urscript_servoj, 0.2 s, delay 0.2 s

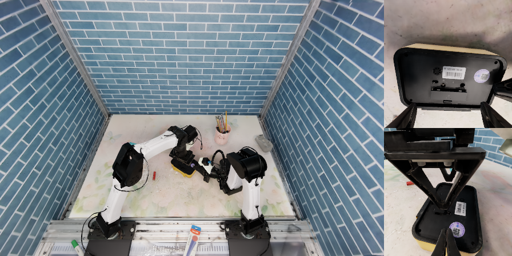R joints 19 120 21 81 -46 -15, 294 -77 54, 39 90 -21, 92 -39 2, 0. L joints -42 128 109 -67 2 -14, 324 -4 80, 2 -6 -100, -49 -87 4, 77. Camera -135 -42 899, 65 -1 -76, -1 -100 1
servoj([0.3298, 2.0859, 0.3655, 1.4063, -0.8090, -0.2574]) # right
rq_move(255) # right
servoj([-0.7387, 2.2315, 1.9096, -1.1748, 0.0277, -0.2506]) # left
rq_move(41) # left

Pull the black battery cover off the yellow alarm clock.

servoj([0.3285, 2.0900, 0.3641, 1.3843, -0.8102, -0.2573]) # right
servoj([-0.7507, 2.2659, 1.8887, -1.1684, 0.0024, -0.1551]) # left
rq_move(38) # left
